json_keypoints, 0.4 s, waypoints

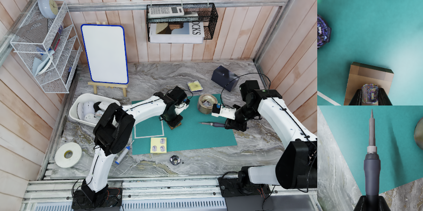R 234 -268 121, 11 27 -95, 92 -38 0, 15. L 322 -45 30, 16 -23 -96, -79 -61 1, 19. Camera -141 43 871, 56 -2 -83, -7 -100 -2
{"right": {"points": [220.7, -300.5, 235.6, 218.1, -260.9, 121.1, 250.1, -274.2, 121.0]}, "left": {"points": [303.0, -17.2, 145.5, 306.8, -56.5, 30.5, 338.1, -32.5, 30.1]}}

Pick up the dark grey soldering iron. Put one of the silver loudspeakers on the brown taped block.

{"right": {"points": [220.5, -300.3, 236.0, 224.8, -263.0, 121.6, 243.4, -270.8, 121.6]}, "left": {"points": [303.8, -17.7, 146.1, 313.5, -54.0, 31.3, 335.3, -37.2, 31.2]}}
